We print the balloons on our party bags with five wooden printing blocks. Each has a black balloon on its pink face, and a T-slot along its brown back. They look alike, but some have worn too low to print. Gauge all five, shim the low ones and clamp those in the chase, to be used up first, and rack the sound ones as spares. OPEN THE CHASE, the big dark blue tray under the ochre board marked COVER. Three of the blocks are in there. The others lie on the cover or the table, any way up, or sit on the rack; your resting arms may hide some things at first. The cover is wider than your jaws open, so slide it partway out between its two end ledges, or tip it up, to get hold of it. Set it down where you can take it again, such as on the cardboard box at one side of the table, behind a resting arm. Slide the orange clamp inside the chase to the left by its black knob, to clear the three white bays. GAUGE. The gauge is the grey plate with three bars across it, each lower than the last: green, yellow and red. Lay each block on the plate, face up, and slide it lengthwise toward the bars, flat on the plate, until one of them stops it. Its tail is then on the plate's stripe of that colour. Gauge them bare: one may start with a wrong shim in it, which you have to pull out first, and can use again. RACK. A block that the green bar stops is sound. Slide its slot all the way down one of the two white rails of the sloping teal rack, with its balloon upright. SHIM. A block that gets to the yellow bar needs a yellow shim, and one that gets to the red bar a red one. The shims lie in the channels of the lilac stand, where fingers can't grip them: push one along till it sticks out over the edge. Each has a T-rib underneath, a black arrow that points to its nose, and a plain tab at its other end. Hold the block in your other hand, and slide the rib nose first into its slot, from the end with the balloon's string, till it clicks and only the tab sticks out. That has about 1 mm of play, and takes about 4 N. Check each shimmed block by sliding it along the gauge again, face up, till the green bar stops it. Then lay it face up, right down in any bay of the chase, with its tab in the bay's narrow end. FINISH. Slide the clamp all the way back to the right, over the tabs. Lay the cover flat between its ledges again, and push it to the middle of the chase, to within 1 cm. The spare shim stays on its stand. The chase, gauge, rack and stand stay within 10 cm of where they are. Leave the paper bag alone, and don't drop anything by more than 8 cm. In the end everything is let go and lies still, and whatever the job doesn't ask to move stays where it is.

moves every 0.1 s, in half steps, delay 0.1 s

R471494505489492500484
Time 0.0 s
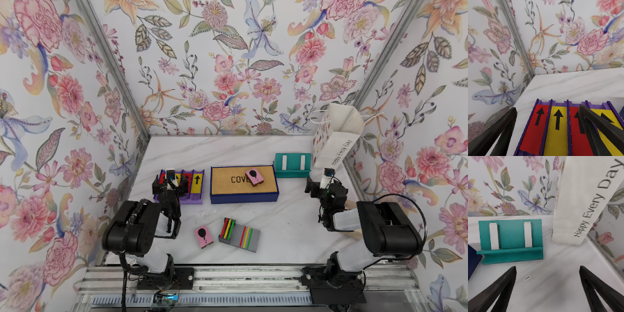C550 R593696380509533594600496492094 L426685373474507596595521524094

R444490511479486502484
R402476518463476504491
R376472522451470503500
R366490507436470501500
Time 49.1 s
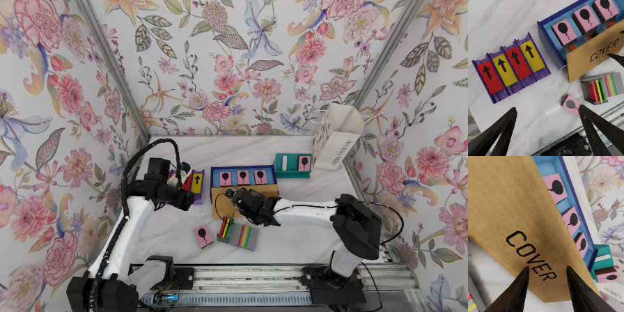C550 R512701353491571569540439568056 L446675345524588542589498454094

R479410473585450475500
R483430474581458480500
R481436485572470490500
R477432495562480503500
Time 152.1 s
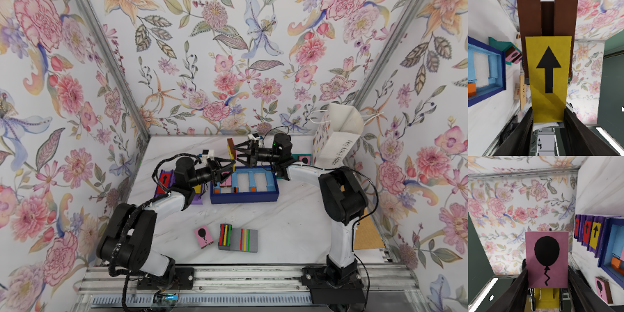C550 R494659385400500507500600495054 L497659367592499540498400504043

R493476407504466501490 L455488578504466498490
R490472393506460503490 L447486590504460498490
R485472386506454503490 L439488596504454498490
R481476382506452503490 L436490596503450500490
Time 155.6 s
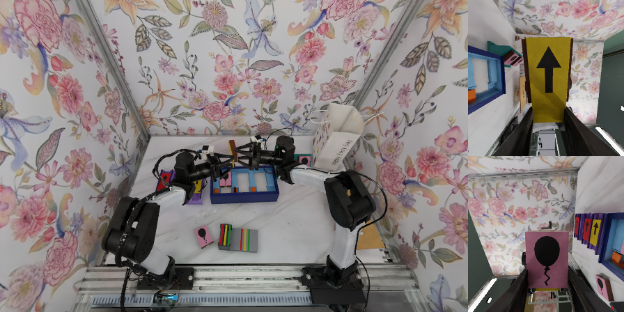C550 R496657381401500510500600496054 L496658371592498538497400503043

hold
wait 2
L500500500500500500519
L500500500500500500519
L500502500500500500515
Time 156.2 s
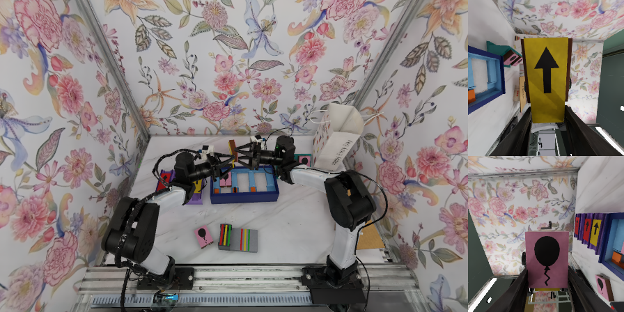C550 R496657381401500510500600496054 L496657371592498538497400502054

L501510501
L501514501
L500514503
L500514503
L500514503
L501514501
L501512501
L500514503
R515500498 L476512494
R534500496 L451512482
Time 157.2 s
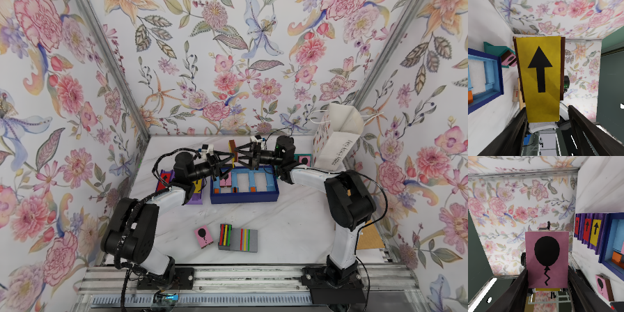C550 R496657381401500510500600496054 L496657371592497538497400501062

R535528456518500484490 L419518469505490513500
R532546421535502467490 L402516456515484528500
R517560387556496448490 L410516453530478550500
R505572379567490436490 L425528458535474568500
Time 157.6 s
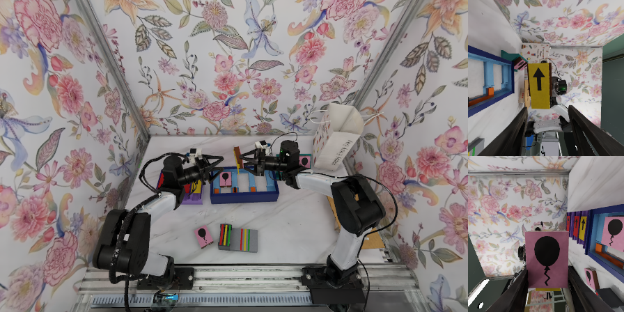C550 R501663374401509511509600500054 L483659368588503547504400499062

R504590384569480428490 L433556463530476585500
R513612392566476419490 L429580468522476594500
R526620398563468417490 L422582466517484603500
R534618398560462417490 L419572461514494608500
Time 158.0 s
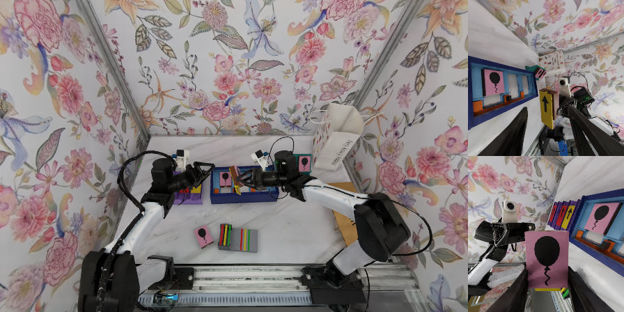C550 R499671355407535509536587535054 L473662363577524559540410485062

R541608399558454420490 L419560452510506610500
R545600400556448421490 L420558445506516612500
R550592405553440424490 L421558435497526609500
R554584409551436427490 L421556430493534608500
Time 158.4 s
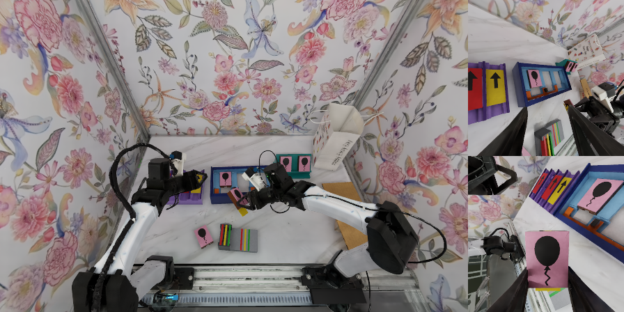C550 R502684339424565503551556566054 L462668358557555561579442479062

R559574413548432430490 L425548428488540598500
R559564418545428433490 L429542429485544590500
R558552428543430439490 L442534439485538573500
R554542438537432445490 L453528448484532559500
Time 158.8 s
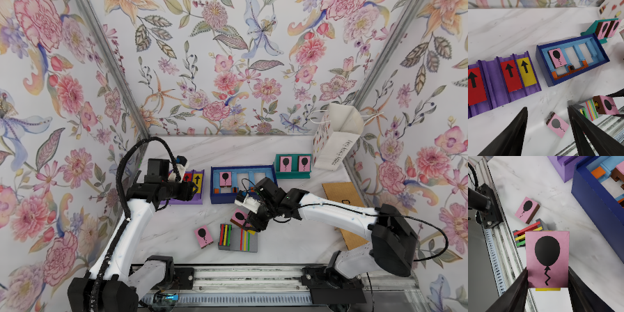C550 R508696324448586498536524590054 L451673351535578551592482465062

R546530456529444454490 L469518460489522539500
R540522466524454462490 L482508475492514523500
R529514483514470473490 L491500486496508513500
R524510492508482480490 L497494492499506507500
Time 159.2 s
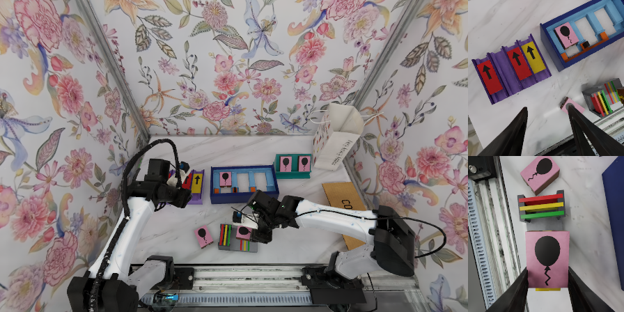C550 R513701316466594500513505599054 L446676346524587544590497457062

R515506498504490487490 L500492494
R511504497501494490490 L500494494
R506514497500496492490 L501494496
R501526496500496492490 L501496496
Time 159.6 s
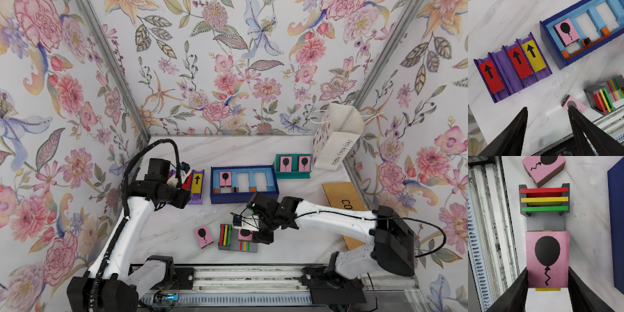C550 R515701316470595501509502600054 L446676345523588543589499455062

R494538497498496493490 L501496499
R489548498
R489546498
R493542496
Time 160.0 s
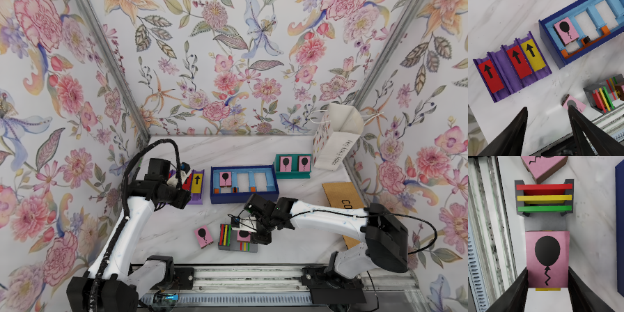C550 R513706316472596501508502600054 L446676345523588542589499455062

R498530496
R501520496
R505516494
R507516493
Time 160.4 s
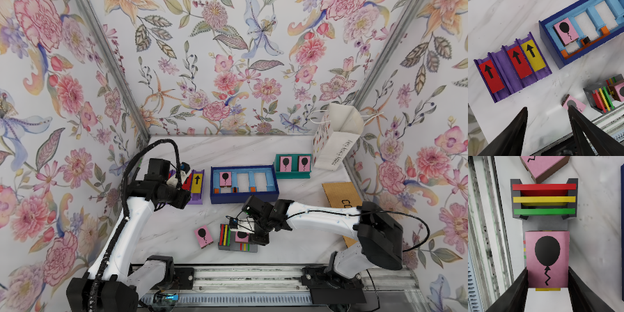C550 R512708316471596501507501600054 L446676345523588543589499455062

R510518493
R510518493497500494490
R510516493
R507510495
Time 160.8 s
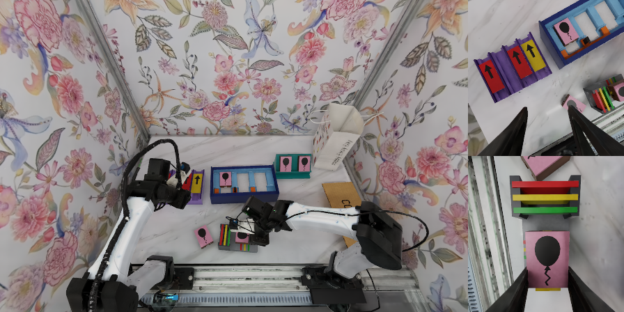C550 R512709316472596500507502600054 L446676345523588543589499455062

R503504497
hold
hold
R499512499
R494524497
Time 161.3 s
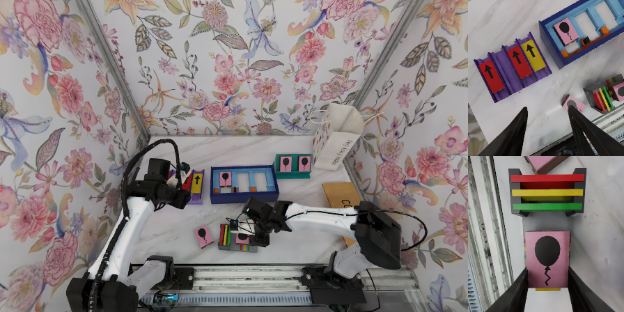C550 R513710315473596500507502600054 L446676345523588543589499455062

R493526499
R492520500
R494512500
R501510499
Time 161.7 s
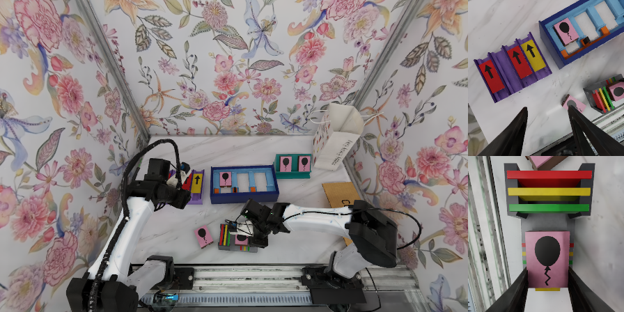C550 R511713315472596500506502600054 L446676345523588543589499455062

R496508499
R487508499
R479508499
R472506501
R475506501
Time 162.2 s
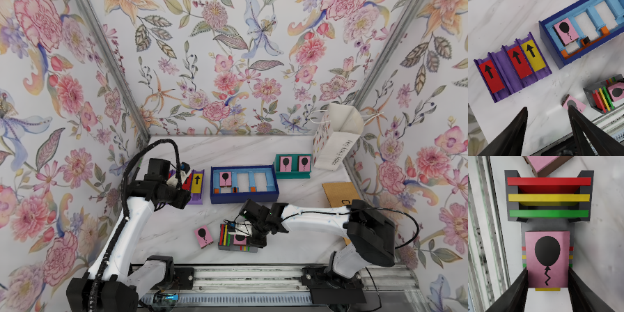C550 R510713315472596501506501600054 L446676345523588543589499455062

R477506501
R483508501
R486506501
R492508500
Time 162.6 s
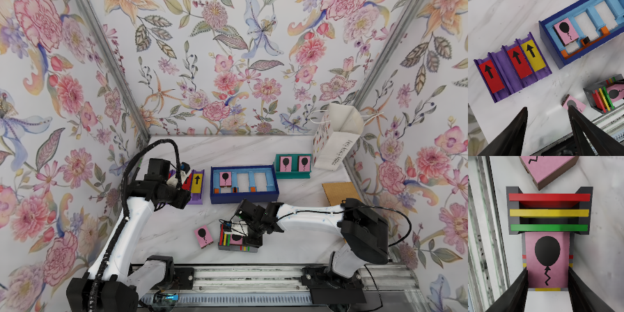C550 R506713316472596500506501600054 L446676345523588543589499455062

R494508500
R494506500
R494506500
R494508500
R494506500
R494506500
R494506500
R506506500
R517504499
R525504499
R534502499499504499490
R537478496
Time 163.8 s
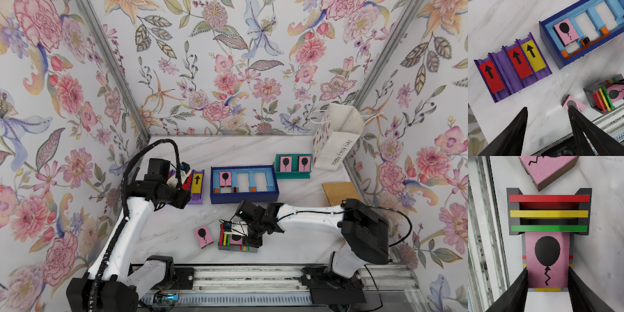C550 R506713316471596501506501600054 L446676345523587543589499455062

R539452496497502494490
R539414528498522496490
R532380562500540500490
R524376609504568501490
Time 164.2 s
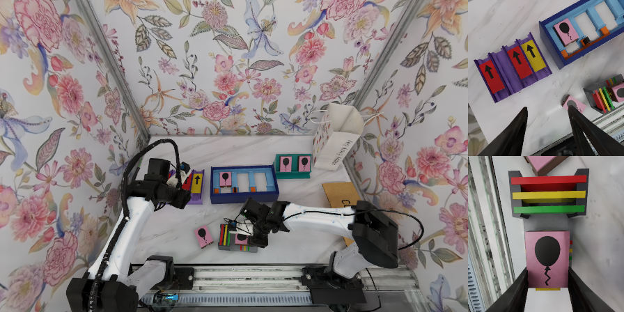C550 R512708316474597501511502599054 L446676345523587543589499455062

R528392632503586500490
R541426638500596497490
R547452638497602494490
R551474639498604496490
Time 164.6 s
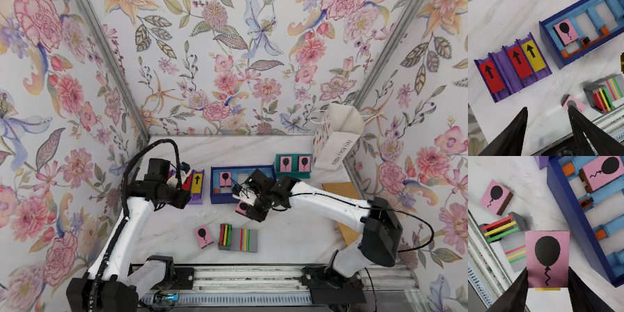C550 R514691338473595515549500587054 L446676345523587543589499455062

R548478642503606500490
R550484647507608504490
R550486649510608507490
R551496639512602508490
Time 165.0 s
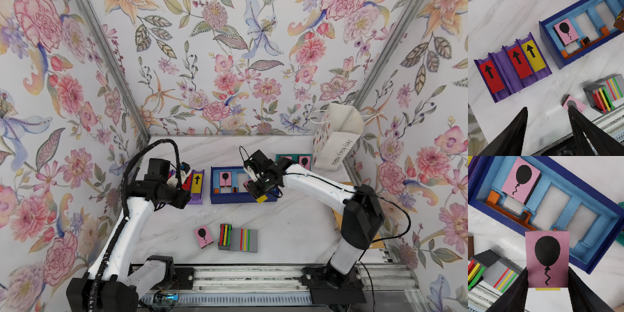C550 R520691361485596526586500551054 L446676345523587543589499455062

R549504627514594508490
R536508585512566505490
R521508554512542505490
R508494532512524505490
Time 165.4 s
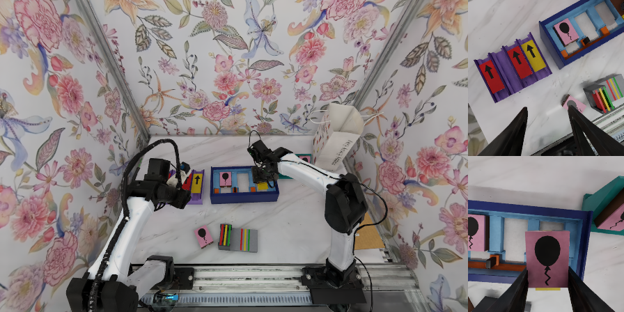C550 R527695377496595531599500513054 L446675345523587543589499455062

R505486527512514505490
R506498520509510502490
R506510517507508501490
R508526512506506500490
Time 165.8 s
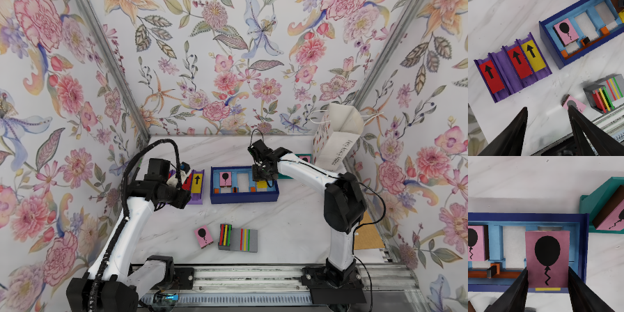C550 R526696379496594534600502507054 L446675345523587543589499455062

R509536514504506498490
R508534515507506498490
R505526518507506498490
R504512517508506500490
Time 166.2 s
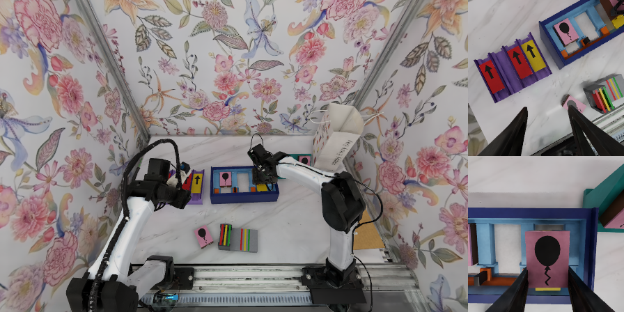C550 R527702379496594533600502507054 L446675345523587543589499455062

R505500518507506501490
R506496517506506500490
R508494515506504500490
R508494512504504498490
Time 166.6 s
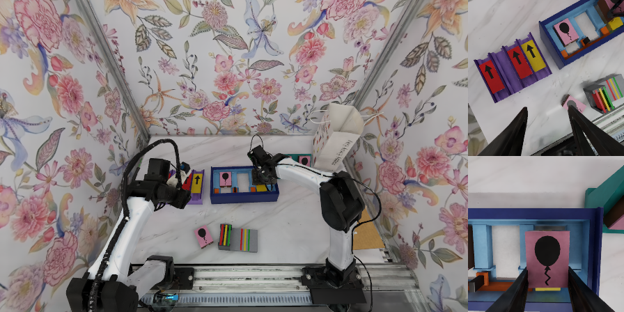C550 R526703379496594534600502507054 L446675345523587543589499455062

R508494512504504498490
R506496511504504498490
R505496510
R503496508
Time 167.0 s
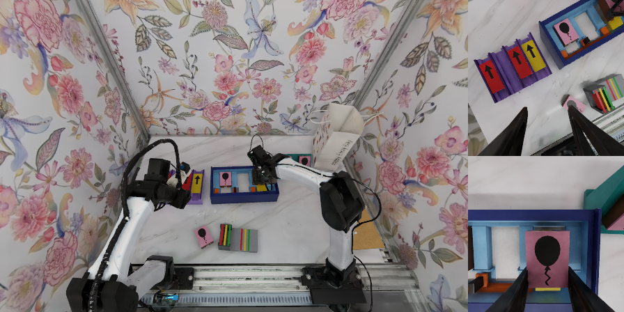C550 R527703380496594535600501506054 L446675345523587543589499455062

R503498506
R502498504
hold
hold
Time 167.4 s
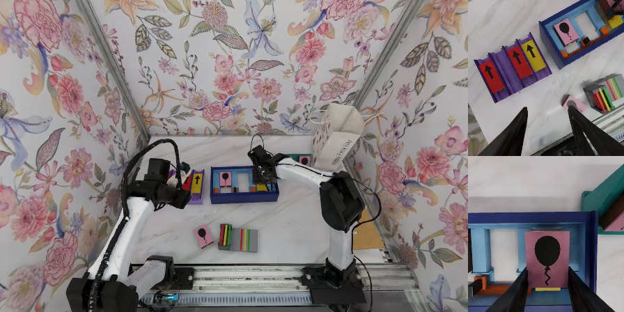C550 R527703381497593536600501505054 L446675345523587543589499455062

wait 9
R499502501
R500506503497500500490
R501510501
R501512499
R501514493
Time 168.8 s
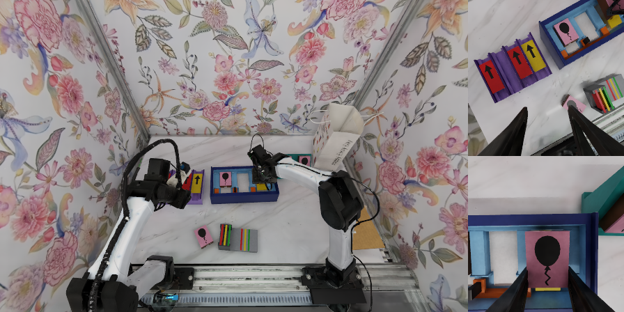C550 R527703381497593536600501505054 L446675345523587543589499455062

R498518490
R500522489494498500490
R502528486490498499490
R504532484483498498490
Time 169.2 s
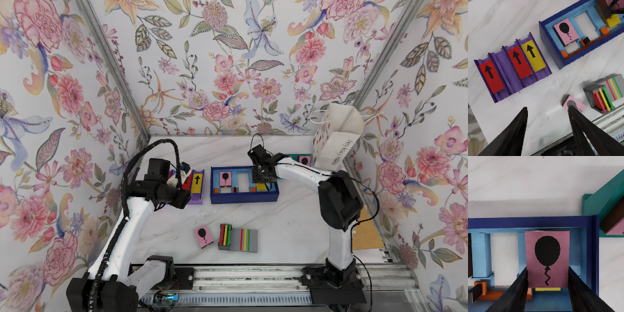C550 R527703382497593537600502504054 L446675345523587543589499455062

R504530487480498498490
R502520489482498499490
R502516486482498499490
R503518479483498498490
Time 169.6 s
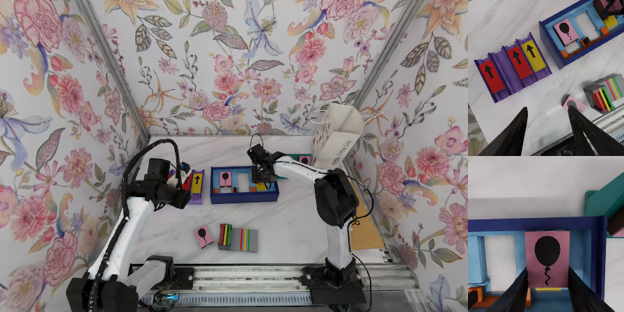C550 R527706383497594533600501504054 L446675345523587543589499455062

R503518479486498498490
R503518479487498499490
R503518479487498499490
R503518479487498499490
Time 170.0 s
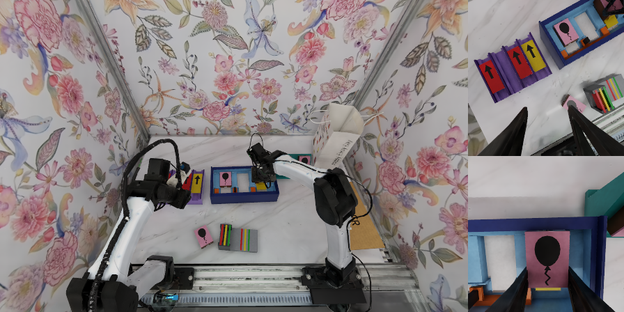C550 R527705383498595532600501504054 L446675345523587543589499455062

R503518481489498498490
R503518481490498499490
R502518483491498498490
R502516483491498498490
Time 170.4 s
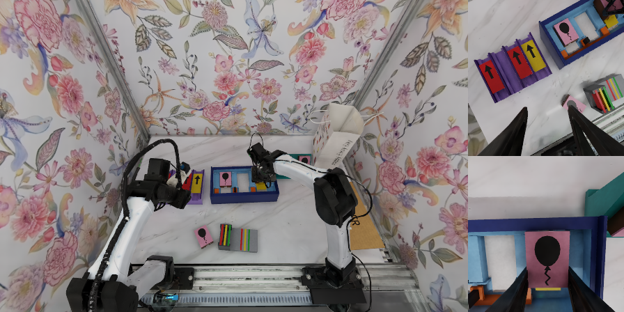C550 R527705383497595531600502504054 L446675345523587543589499455062

R502510486496498499490
R502504489500496500490
R504500484503496500490
R503498481504498498490
R505498480
R508496480
R508496480
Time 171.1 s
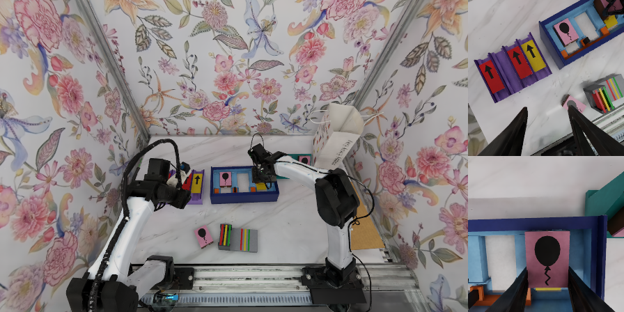C550 R527706383496594533600503504054 L446675345523587543589499455062

R508496480
R508500480497498494490
R508502480494498495490
R508506480491498495490
R508510480487498496490
R508512480486498495490
